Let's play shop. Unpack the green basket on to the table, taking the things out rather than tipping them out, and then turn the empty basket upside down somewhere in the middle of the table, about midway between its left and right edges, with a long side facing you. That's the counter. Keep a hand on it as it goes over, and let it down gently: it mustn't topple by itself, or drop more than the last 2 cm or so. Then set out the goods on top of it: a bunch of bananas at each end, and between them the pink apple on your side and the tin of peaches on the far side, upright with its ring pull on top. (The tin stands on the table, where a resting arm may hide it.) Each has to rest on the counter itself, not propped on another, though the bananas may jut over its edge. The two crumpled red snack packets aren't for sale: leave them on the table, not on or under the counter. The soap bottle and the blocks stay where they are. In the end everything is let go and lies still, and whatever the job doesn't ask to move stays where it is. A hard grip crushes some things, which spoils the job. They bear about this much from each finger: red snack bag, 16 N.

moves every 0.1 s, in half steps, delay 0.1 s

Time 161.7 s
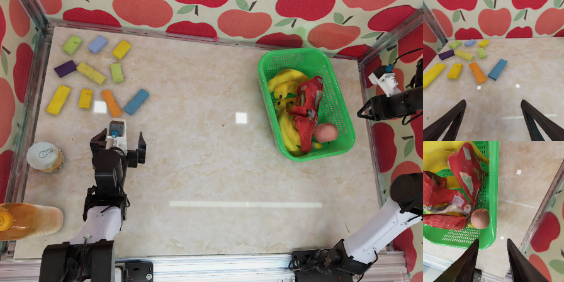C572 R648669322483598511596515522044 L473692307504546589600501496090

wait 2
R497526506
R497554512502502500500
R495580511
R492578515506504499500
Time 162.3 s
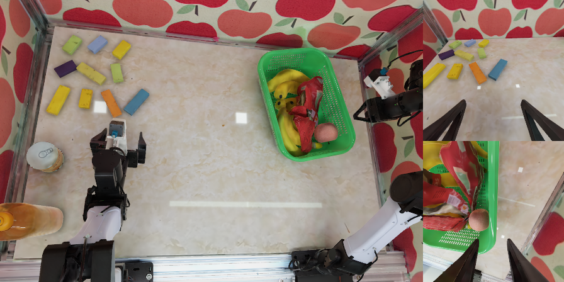C572 R647676321481598507596517521044 L473692307504546589600501496090

R491560521513502495500
R491544523517502494500
R493520523519504494500
R498504520517504494500
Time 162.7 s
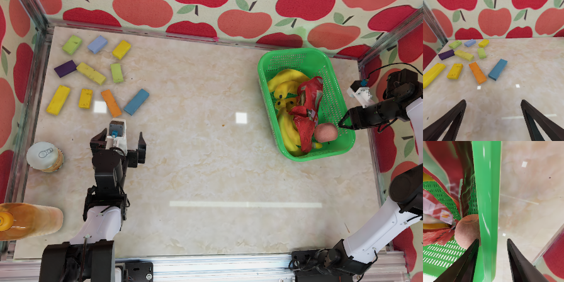C572 R646691321480598504596519521044 L473692307504546589600501496090

R500486520517504496500
R498480514513504495500
R497478508510504497500
R496478504508504497500
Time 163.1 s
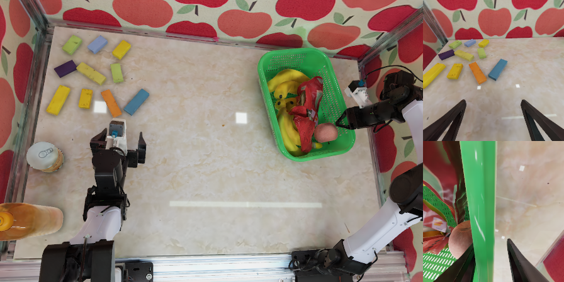C572 R646693323482598508596516522044 L473692307504546589600501496090

R496478502506502497500
R496478502506502497500
R496480502506502499500
R498488500
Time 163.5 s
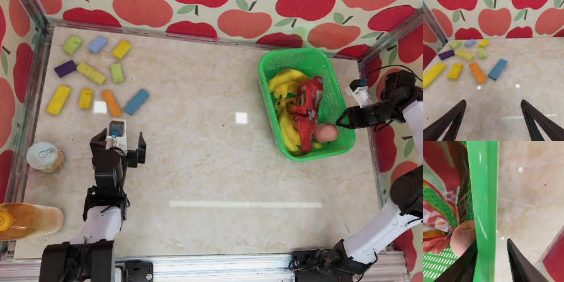C572 R646692323482598510596515521044 L473692307504546589600501496090

hold
R500504500
R500506500
R500504500
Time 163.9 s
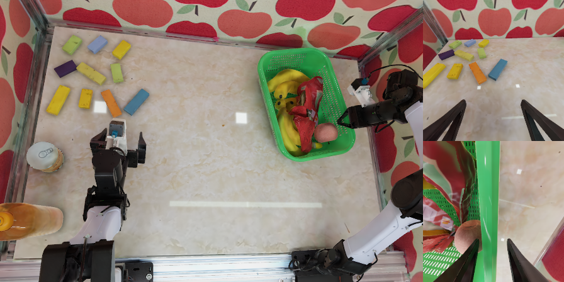C572 R645690323483598512597514521044 L473692307504546589600501496090

R500504500
R500504500
R500504500
R500504500
R500504500
R500504500
R500504500500500500460
R500504500500500500460
R500504500500500500478
R502504498498500498483
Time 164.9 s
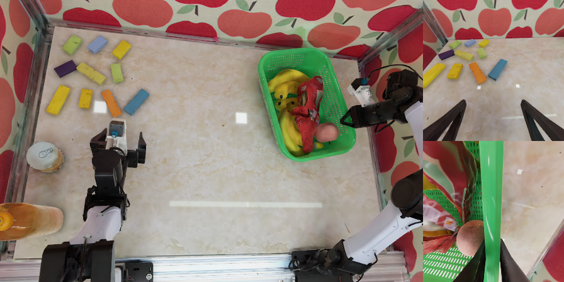C572 R645690323482598512597515521018 L473692307504546589600501496090

R502504498498500498483
R502504498498500498483
R508504463498516498490
R515504425498532498490
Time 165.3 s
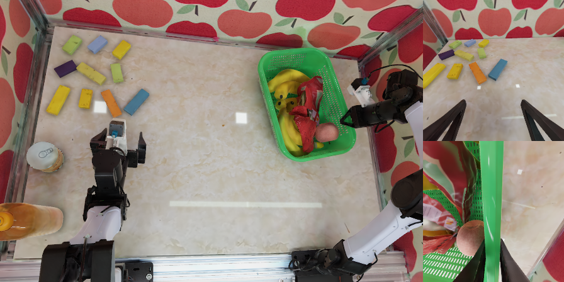C572 R645690323482598512597515520018 L473692307504546589600501496090

R512504395498544500490
R513502389500550498490
R502502396500554498490
R490500400498556496490
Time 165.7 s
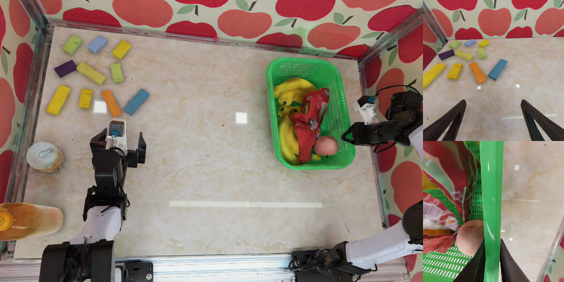C572 R644690307484597515599516501018 L473692307504546589600501496090

R476500411498558496490
R468500416498560496490
R454500424496560496490
R446500431497560494490
